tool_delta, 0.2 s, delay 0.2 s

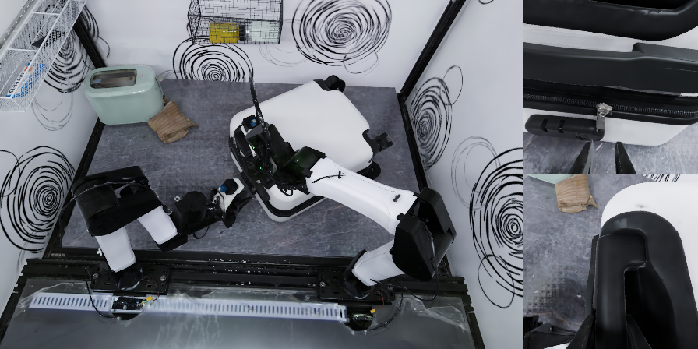R -12 691 464, -37 70 62, 86 1 51, 28. L -35 805 401, 80 24 55, 57 -1 -82, 20. Camera 894, 1 86 51, 100 -2 0

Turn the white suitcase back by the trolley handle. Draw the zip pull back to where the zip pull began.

R502499510496497503490 L499490498494499502499
